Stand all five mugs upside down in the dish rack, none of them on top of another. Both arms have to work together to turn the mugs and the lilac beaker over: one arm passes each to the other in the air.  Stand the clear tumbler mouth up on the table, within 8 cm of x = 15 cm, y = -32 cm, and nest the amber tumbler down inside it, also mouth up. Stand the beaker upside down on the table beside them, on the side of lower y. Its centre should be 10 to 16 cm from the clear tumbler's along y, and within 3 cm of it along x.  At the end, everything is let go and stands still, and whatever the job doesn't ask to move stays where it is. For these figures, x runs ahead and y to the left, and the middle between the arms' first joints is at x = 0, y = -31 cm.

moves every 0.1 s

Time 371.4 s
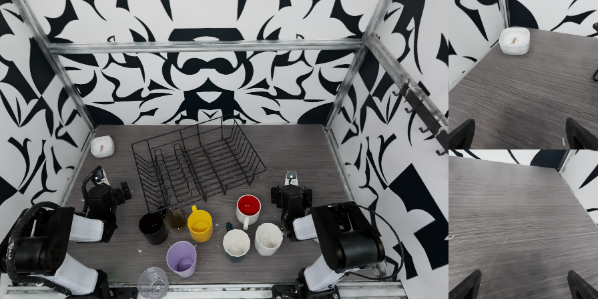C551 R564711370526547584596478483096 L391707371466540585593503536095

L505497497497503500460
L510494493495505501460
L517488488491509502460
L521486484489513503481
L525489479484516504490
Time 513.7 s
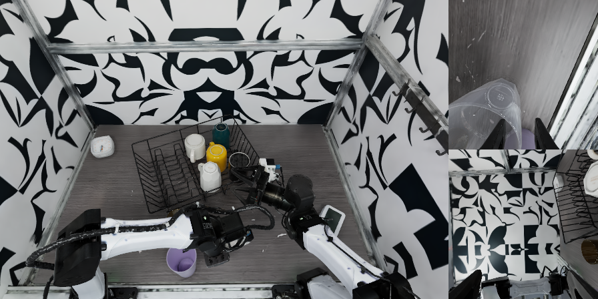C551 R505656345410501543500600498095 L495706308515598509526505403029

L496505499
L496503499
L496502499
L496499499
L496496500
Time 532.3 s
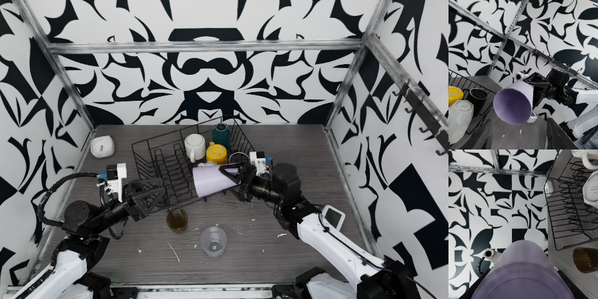C551 R498656348412515545517599501072 L458648336586484549535448422066

R522513479505496474490 L492545514474485517539
R523515477505496472490 L492543512475483518518
R525520476504496471490 L493544509475483519509
R526523476504497470490 L492544508475482520500
R527526476504497469490 L492544507476482521500
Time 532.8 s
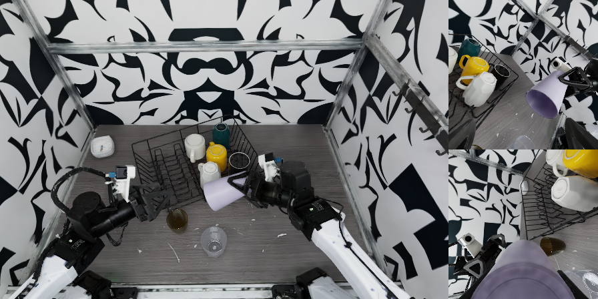C551 R507660341419539544547588509072 L458658338578513562556440443093

R528526476504497469490 L491542505477482522500
R528526476504498470490 L491541504478481522500
R528526476504498470490 L490541503478481522500
R526526476505498470490 L490541502478481522500
R524526477505497470490 L488538502479480522500
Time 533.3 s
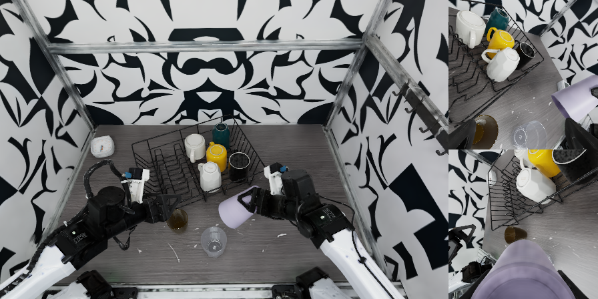C551 R516668332436562545574566514072 L460668337562545565576445466093

R522527479506498470490 L488534501480480521500
R523528481506499470490 L488533500480480521500
R520532483506500470490 L487533498480480521500
R520537485505502470490 L487530497481481521500
R518544487505503470490 L486529496482481522500
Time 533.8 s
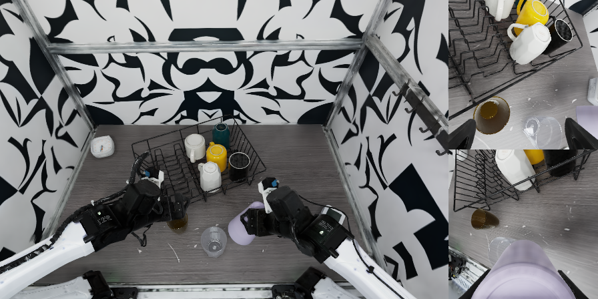C551 R519677323455576547590537525072 L462677337538571559591459491093

R517545490505505471490 L485529496481482522500
R515544494506506475490 L483528495482482522500
R513539498506507479490 L482525494483483521500
R511532502505508484490 L481521493486486519500
R508524505506507489490 L480518493488488517500
